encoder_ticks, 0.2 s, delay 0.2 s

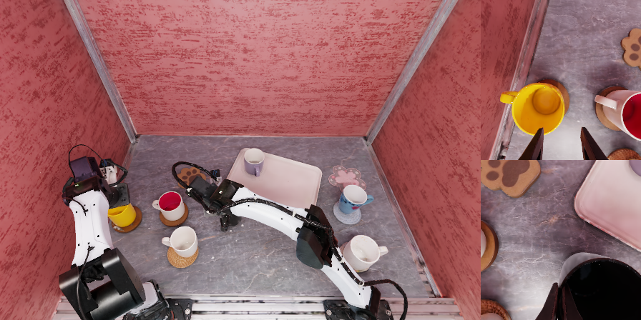R joints 61 136 127 -62 21 47, 314 131 102, 47 7 -88, 17 -99 1, 6. L joints 31 78 68 -51 8 14, 298 452 175, 47 12 -87, 25 -97 1, 39. Camera -119 62 883, 63 0 -77, 0 -100 1
2737,3592,3490,1342,2292,2580,6,2398,2935,2819,1465,2144,2202,39

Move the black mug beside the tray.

2738,3596,3473,1356,2294,2581,0,2398,2935,2819,1465,2144,2202,40
